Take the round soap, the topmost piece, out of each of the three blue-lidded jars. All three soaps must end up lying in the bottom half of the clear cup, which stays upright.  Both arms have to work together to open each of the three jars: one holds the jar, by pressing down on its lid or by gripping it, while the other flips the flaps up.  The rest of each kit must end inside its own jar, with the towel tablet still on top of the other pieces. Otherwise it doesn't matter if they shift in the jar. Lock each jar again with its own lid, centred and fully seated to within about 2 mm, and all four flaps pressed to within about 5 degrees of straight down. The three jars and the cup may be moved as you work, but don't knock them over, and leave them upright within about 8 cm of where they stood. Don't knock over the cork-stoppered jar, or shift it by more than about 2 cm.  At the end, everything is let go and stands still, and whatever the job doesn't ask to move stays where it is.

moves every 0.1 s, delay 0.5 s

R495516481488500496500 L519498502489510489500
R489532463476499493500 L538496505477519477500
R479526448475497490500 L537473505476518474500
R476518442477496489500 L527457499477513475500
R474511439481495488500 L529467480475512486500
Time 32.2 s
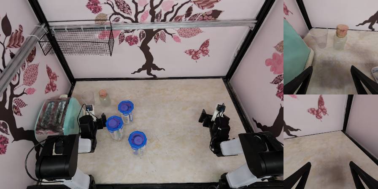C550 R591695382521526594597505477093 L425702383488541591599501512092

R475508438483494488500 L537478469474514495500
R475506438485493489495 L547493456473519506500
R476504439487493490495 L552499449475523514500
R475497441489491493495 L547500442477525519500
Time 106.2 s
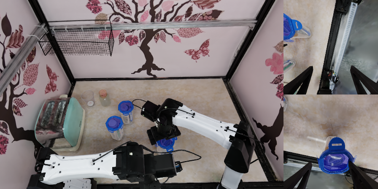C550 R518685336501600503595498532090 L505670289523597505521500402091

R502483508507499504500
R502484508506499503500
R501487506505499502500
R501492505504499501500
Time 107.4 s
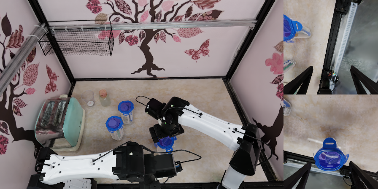C550 R520681338498600508594499533091 L505670289523597505521500402091

R499506501
R497511503
R498511502
R499511501
R501509500
R501509500
R501509499
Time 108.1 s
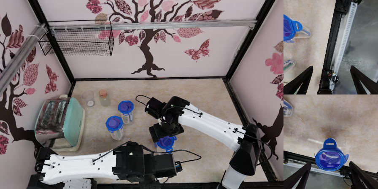C550 R519681338497600509594500533091 L505670289523597505521500402091

R501508499
R501506499
R500504500
R500503500
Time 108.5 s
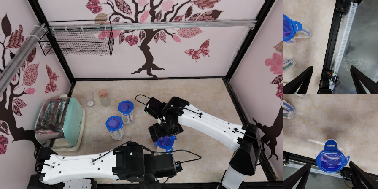C550 R519681339496599510594500533091 L505670289523597505521500402091

R500503500
R500503500
R499502500
R500502499
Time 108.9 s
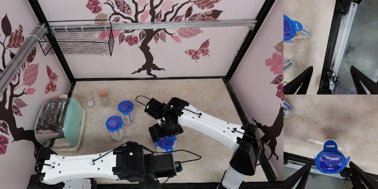C550 R519682339497600509594500533091 L505670289523597505521500402091

hold
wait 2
R498506501501500501500
R496513502501501502500
R498516501
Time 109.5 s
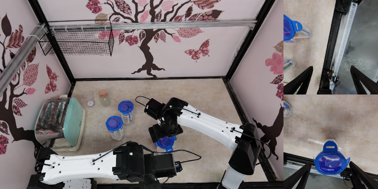C550 R519683339498600508594499533091 L505670289523597505521500402091

R498514500501501502500
R499513499
R500513498499501500500
R500510498
R498504499
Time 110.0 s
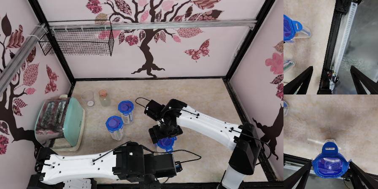C550 R519686339498600508594499533092 L505670289523597505521500402091

R498502500
R498501500
R498501500
R498501499
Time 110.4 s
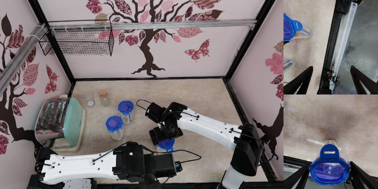C550 R520689338498600509594499533092 L505670289523597505521500402091

R498501500
R498501500
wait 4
R500499499500500500486
R500499499500500500486
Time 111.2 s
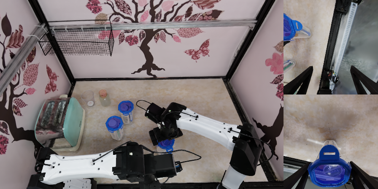C550 R520690338498600508594499533092 L505670289523597505521500402091

R500499499500500500491
R500499500500500500491
R500499500500500500491
hold
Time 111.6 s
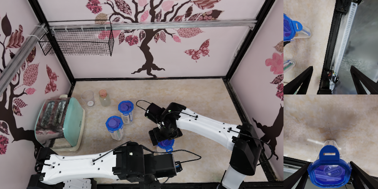C550 R519690338498600508595499532091 L505670289523597505521500402091

hold
hold
hold
R500499500500500500514
R500499500500500500505
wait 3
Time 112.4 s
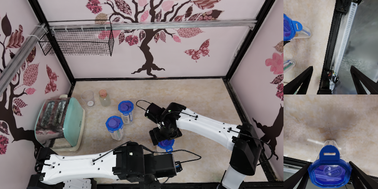C550 R519690338498600508595499532088 L505670289523597505521500402091

hold
R501499500 L502499499500501499500
R503500499500500499500 L505499499499502498500
R505497496499500498500 L501495506499501494500
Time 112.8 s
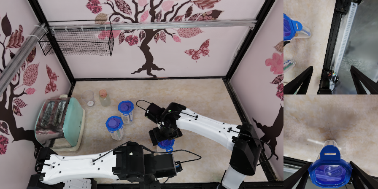C550 R519690338498600508595500532091 L505670289523597505521500402091

R508494494498500497500 L497492512498500490500
R510486494497500496500 L490488521497498487500
R510479494497500496500 L484486525496497485500
R493469500500497503500 L484486528495496484500
R478465505502494510500 L486489529494495484500
R495472491502490516500 L489495535493493487500
R519481474501486518500 L492499539492491490500
R546490452504481519500 L498509544492491497500
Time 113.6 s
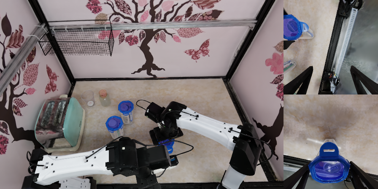C550 R520687338499600507595499532091 L503668294531595505524498403091

R554486445510478521500 L503517546492493504500
R546489446518474519494 L516524544493499513500
R535494451524471515494 L524524542496505517500
R515501450526462510493 L536523536499510521500
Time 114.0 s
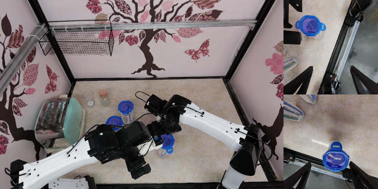C550 R517678338488599509593508536091 L496665307542591506537489408091

R501504447528454505500 L540524533501513524500
R489507451524453501500 L555521525504514519500
R485510456519457498500 L564519518506515514500
R488509478513475498500 L541511508505510509500
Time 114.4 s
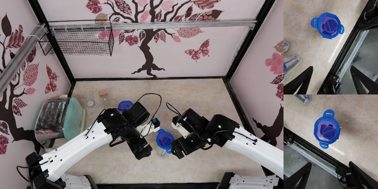C550 R536675319469594514582520553088 L497671324533594502548485413091

R492506494509488500500 L516504502503505506500
R496502505507497502500 L492501499500501505500
R497501506505499502500 L489498501500500503500
R497502505504499502500 L493498502
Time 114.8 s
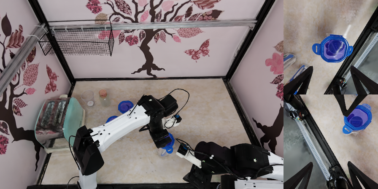C550 R538675298454588513544510589084 L516679335515599501538495408091

R497502505504499502500 L494498502
R497501503503499502500 L495498501
R498500502 L497498500
R498499501 L498498499
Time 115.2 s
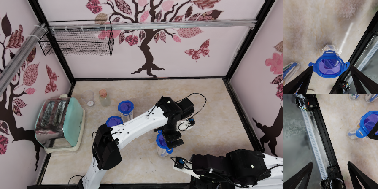C550 R536677293455589511530503595084 L526682336510599502532499405091

R499499501 L499498499
L499498499
L499498499
L499498499
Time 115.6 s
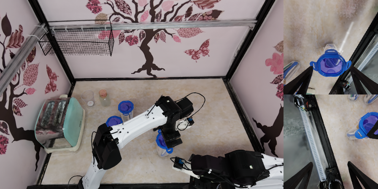C550 R536678294454588513529501596084 L524682336509600503532500405091

hold
hold
hold
hold
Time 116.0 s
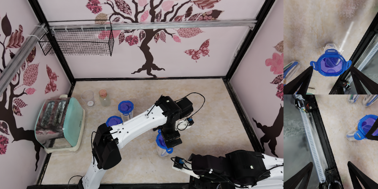C550 R535677295453587514529500596084 L524682336509600503531500405091

L501503501
L501506502
L501506502
L502504503
L503501503
L504500503
L504500502
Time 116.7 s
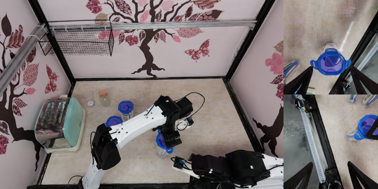C550 R535677295453587514529500596084 L524682336509600503531500405091

L504500502
L503500502
L503500502
L502500501
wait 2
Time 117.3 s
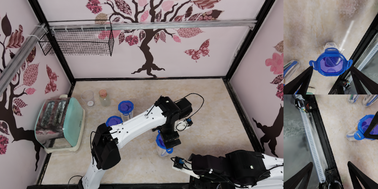C550 R535677295453587514529500596084 L523683336508600502532499405091

L500500503
L498499505499501501500
L498498507500500501494
L499500508500500501494
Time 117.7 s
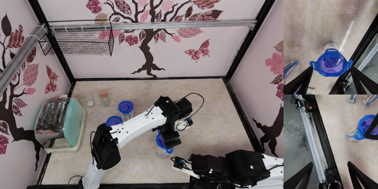C550 R535677294453587514529500596084 L523683336509600502532500405091

L498506504
L498508501498500503500
L498509499498500503500
L498509499498500503500
L498509499498500503500
L498509499498500503500
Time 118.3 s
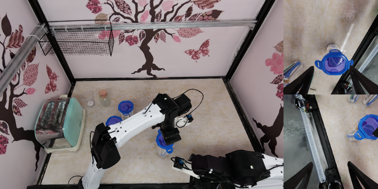C550 R536677294453587514529500596084 L524680339512599505532501405086

L498508499498500503500
L498506499498500503500
L499503499
hold
L501498500
L501498501
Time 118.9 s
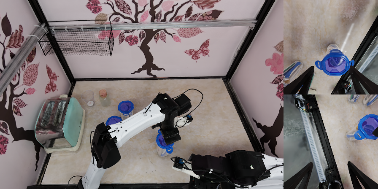C550 R536677294453587514529500596084 L524681339511599504532500405086

hold
hold
hold
hold
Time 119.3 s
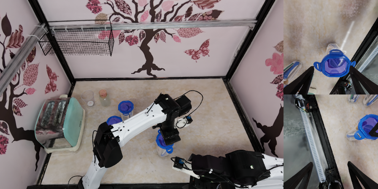C550 R536677294453587514529500596084 L523682339508600502532500405086

hold
L501502501500500499500
L502505501
L502507501
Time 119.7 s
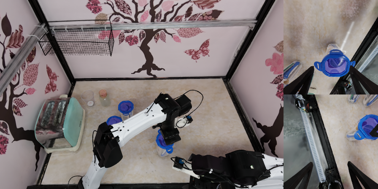C550 R535677294453587514529500596084 L524682339509600503532500405086

L500509500
L500509498
L500508497
L500506496498501498500
L501505494496501497500
L501504492493502497500
L501505491490502496500
L500506489487502496500
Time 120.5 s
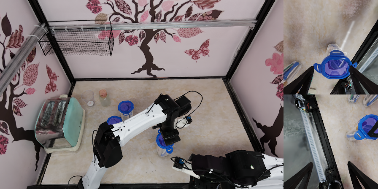C550 R535677294453587514529500596084 L523684339508600502532500405086

L500506489484502495500
L500508495485500496500
L500509501486499496500
L501507499490499497500
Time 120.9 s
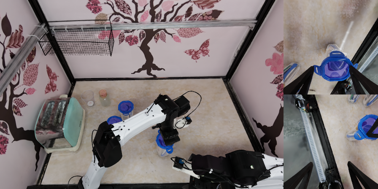C550 R535677294453587514529500596084 L523685339510600499531496405086

L502505496493500498500
L502503494496501499500
L503503493496501499500
L502503493496501500500
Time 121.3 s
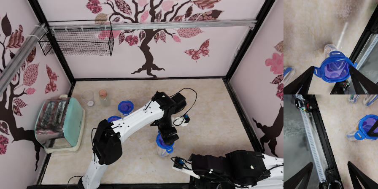C550 R535677294453587514529500596084 L523686340514598489531485406086

L502503493496501500500
L502503494497501500500
L502502495
L501502496
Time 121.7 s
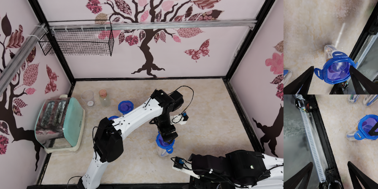C550 R535677294453587514529500596084 L523687341516598485532481407086

L500502498
hold
hold
hold
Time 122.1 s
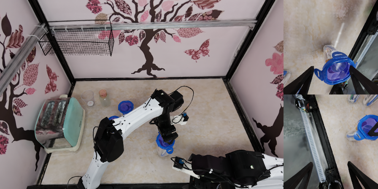C550 R535677294453587514529500596084 L523687340516597483532479408086

hold
hold
hold
hold
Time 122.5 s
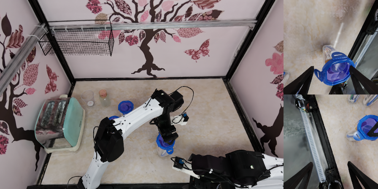C550 R535677294453587514529500596084 L523687340517597482532478408086

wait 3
L496495503505499504500
L492489505510498507500
L493484507514498508500
L495479508517498507500
L500476505517498504500
L504474501516499501500
L505476503513498498500
L506476507511496495500
L505479505509496494500
L506482501508496494500
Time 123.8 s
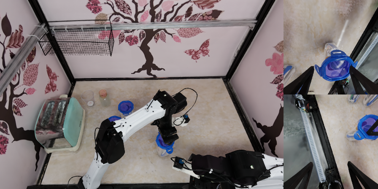C550 R535677294453587514529500596083 L522686340509599491531488406086

L506484494507497494500
L504487489506499496500
L504487492505499496500
L503487498505498496500
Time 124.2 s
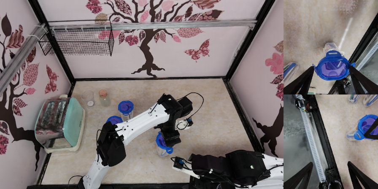C550 R535677294453587514529500596083 L524685337505600497530495405086

L502487500503497496500
L502487500503498496500
L502487500503498496500
L502487500503498496500
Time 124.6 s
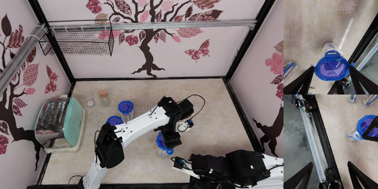C550 R535677294453587514529500596083 L524685335505600499530498405086

L502487501503498496500
L502488501503499496500
L501491501502500497500
L500495502
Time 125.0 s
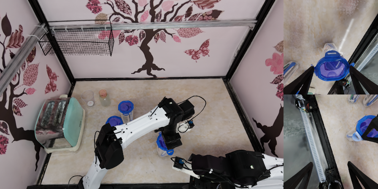C550 R535677294453587514529500596083 L524685335505600500531499405086

L500499502
L500501502
L500501502
hold
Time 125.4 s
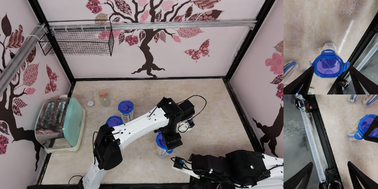C550 R535677294453587514529500596083 L525683334507600502532499405086

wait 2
L502504501501500499500
L503506502
L502507501
L501505501
L500505501
L500504502501500500500
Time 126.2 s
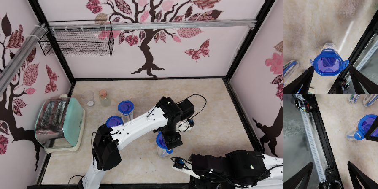C550 R535677294453587514529500596083 L525682334508600502532499405086

L499503503503499500500
L499504504505499501500
L498505505508498502500
L498505506510498503500
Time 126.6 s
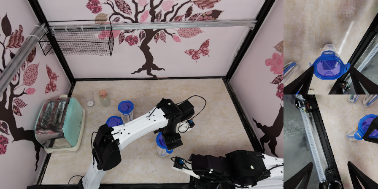C550 R535677294453587514529500596083 L525684335508600502532499405086

L498505506512497504500
L497505507514497505500
L497507503513498506500
L497510498512500507500
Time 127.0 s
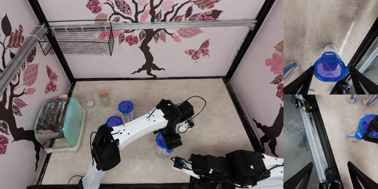C550 R535677294453587514529500596083 L525685336509599505532502405086

L496509499509499506500
L496506502506499504500
L496503502502498502500
L496503501
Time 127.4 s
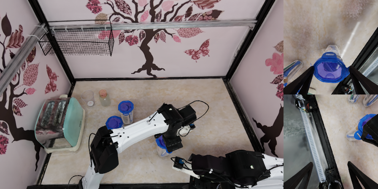C550 R535677294453587514529500596083 L525685335507599515532512406086

L496503501
L496503501
L497503501
L497503501
